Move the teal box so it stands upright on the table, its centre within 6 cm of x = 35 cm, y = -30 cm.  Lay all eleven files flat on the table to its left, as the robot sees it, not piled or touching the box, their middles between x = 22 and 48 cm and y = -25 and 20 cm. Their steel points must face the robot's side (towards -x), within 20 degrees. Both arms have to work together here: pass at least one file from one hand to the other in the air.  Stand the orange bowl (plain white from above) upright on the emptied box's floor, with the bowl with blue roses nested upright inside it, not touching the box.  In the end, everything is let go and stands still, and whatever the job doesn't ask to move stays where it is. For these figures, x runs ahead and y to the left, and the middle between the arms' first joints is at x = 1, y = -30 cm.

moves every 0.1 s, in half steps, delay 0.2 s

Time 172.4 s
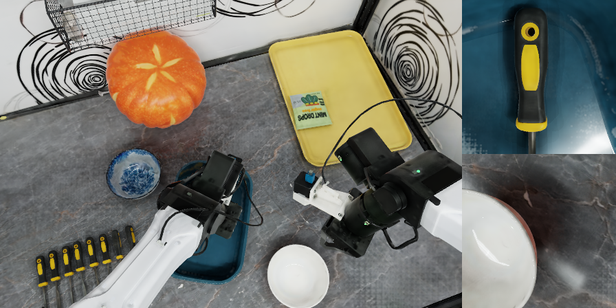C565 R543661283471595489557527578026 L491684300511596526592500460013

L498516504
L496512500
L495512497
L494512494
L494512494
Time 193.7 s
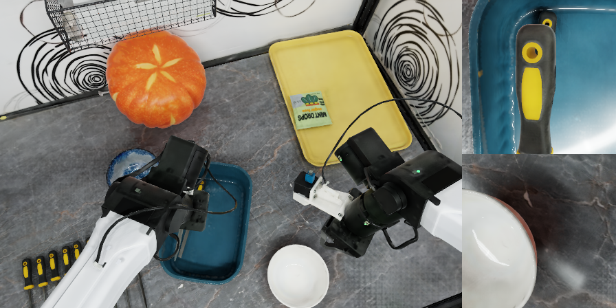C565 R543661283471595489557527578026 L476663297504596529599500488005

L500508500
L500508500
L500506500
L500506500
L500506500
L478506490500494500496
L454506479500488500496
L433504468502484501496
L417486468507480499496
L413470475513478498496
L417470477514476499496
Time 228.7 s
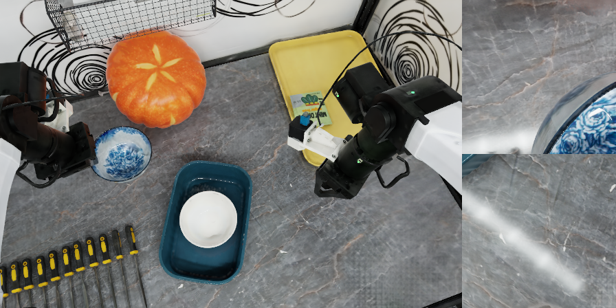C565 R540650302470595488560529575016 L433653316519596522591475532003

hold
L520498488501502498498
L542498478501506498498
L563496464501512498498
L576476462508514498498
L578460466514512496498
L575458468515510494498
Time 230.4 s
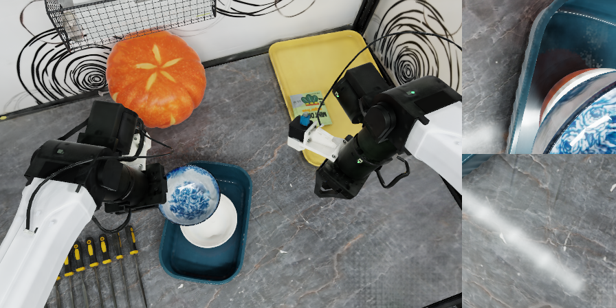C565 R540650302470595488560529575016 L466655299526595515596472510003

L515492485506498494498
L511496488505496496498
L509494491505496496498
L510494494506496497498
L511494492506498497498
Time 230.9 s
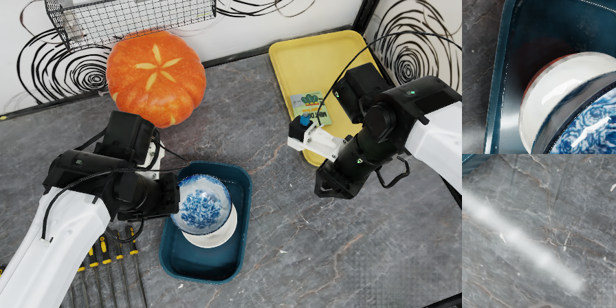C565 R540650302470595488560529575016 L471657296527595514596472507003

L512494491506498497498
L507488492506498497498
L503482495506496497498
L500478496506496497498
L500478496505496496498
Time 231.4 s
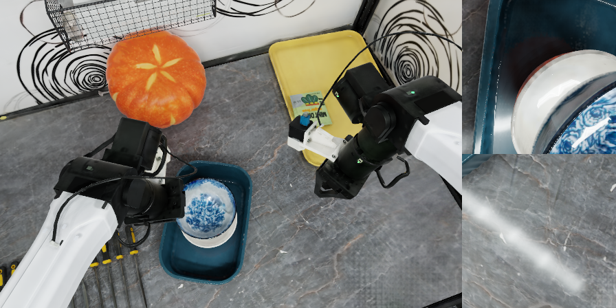C565 R540650302470595488560529575016 L473660295527595514596471506003

L498480495504496497498
L498482495504496497498
L498484495
L499490497
L500496500
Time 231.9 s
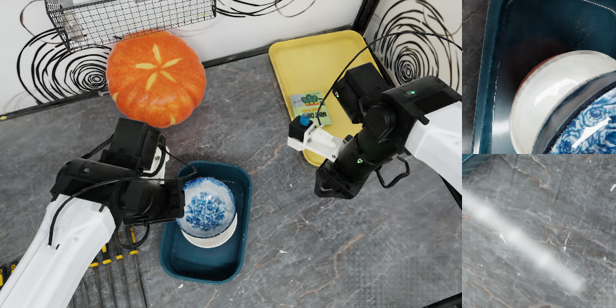C565 R540650302470595488560529575016 L473658295528595516595471506003

hold
L500504500
hold
L500504500
L501504498
L501504498
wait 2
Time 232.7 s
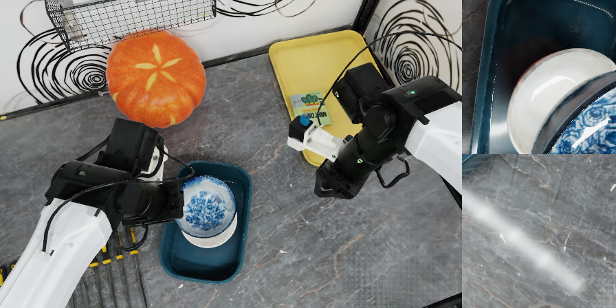C565 R540650302470595488560529575016 L473657295528594517595470507003

hold
L502520501
L502540501
L503558499
L504562505
L506560510
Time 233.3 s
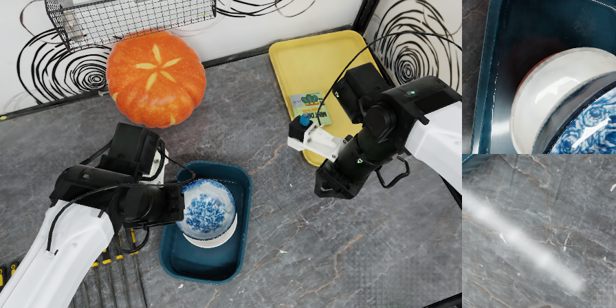C565 R540650302470595488560529575016 L472661294528594517595470507003

L507556513
L505550512
L504546509
L504536509
L503528506
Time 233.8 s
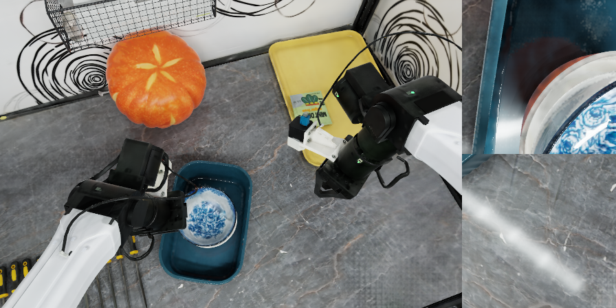C565 R540650302470595488560529575016 L473669293529594518595470507003

L503524504
L502522501
L501524498
L501524498
L501520498495500502514
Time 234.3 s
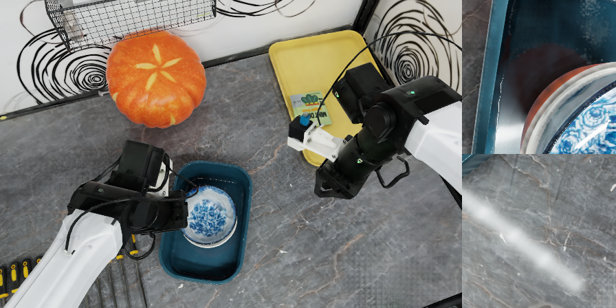C565 R540650302470595488560529575016 L473670295529594519595469506003

L499514497497500501511
L497506501499500502508
L496504500
L493506496
L493504496
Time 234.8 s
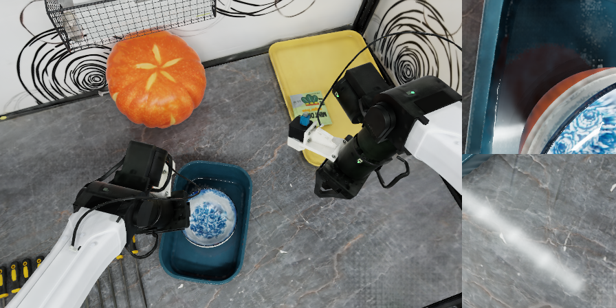C565 R540650302470595488560529575016 L474673295530594518595469506013

L496504495
L496504495
L487478491
L478452486
L466414474
L454378472
L437356461507500499500
L430352450508500498500
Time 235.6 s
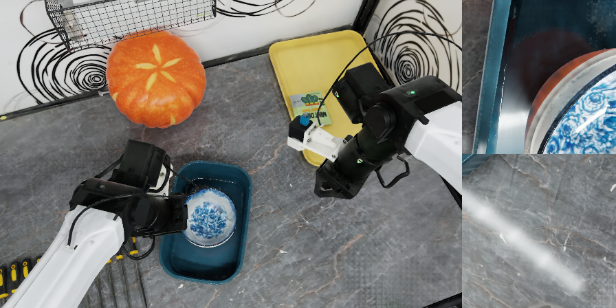C565 R540650302470595488560529575016 L472670292528595514595470508013

L436376442505502498500
L446402441
L470438456501506498500
L486460472501508498500
L498472483502506496500
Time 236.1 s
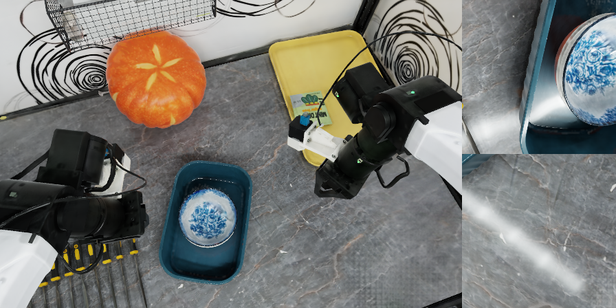C565 R540650302470595488560529575016 L459649285527595517595471510013

L502472492505506496500
L502472496506504497500
L500472500509504496500
L500474500508502498500
L500478500506500497500
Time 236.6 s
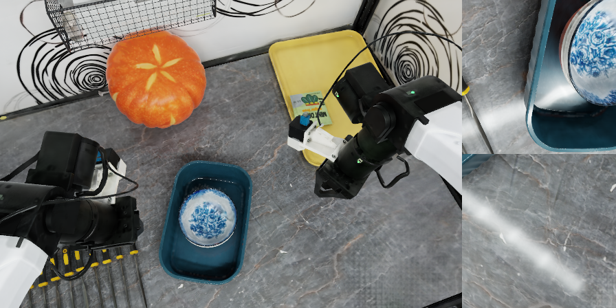C565 R540650302470595488560529575016 L458648283528595514595471509013

L500486500
L500496500
hold
hold
hold
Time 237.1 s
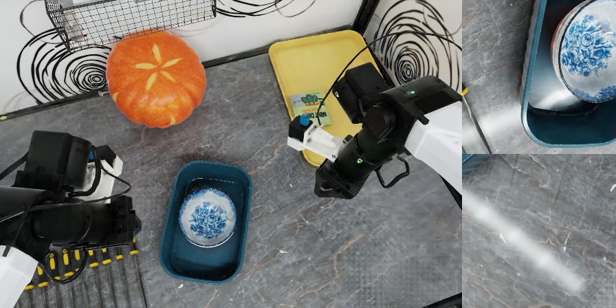C565 R540650302470595488560529575016 L458644283529594517595469507013

hold
hold
hold
hold
hold
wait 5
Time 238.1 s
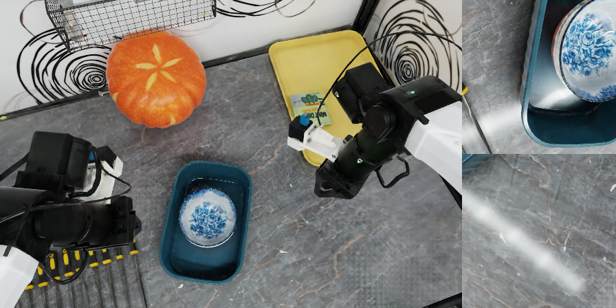C565 R540650302470595488560529575016 L458644282529594517595469507013

done
